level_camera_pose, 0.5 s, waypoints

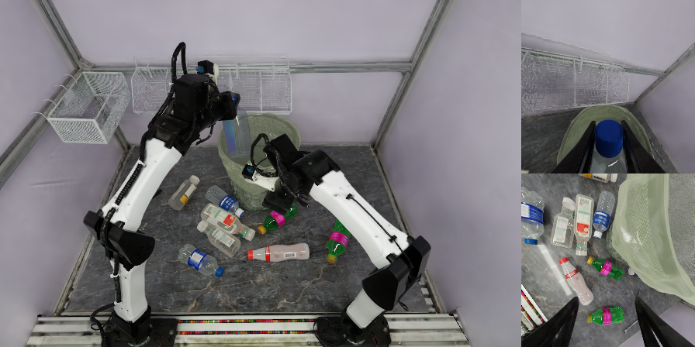R 41 629 426, -23 90 36, 38 -26 89, 76. L -83 451 631, 41 27 87, 89 -34 -31, 30. Camera 885, 0 78 62, 100 0 0
R510657357477590536538474589076 L479613408541527587589466469030

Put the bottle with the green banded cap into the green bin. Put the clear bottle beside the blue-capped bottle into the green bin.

R511693339498600504499496600081 L498656420539553575592478468026
